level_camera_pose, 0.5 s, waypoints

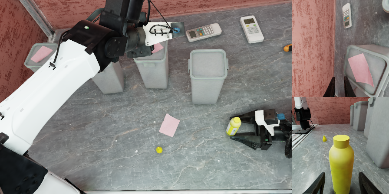R 162 661 228, -98 7 17, 17 1 99, 56. L -68 445 438, 23 67 71, 4 72 -69, 13. Camera 697, -14 87 47, 99 16 0
R541665307402507517517501599056 L483611360523567571504572431013

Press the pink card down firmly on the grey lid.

L483620362509587549487550414013
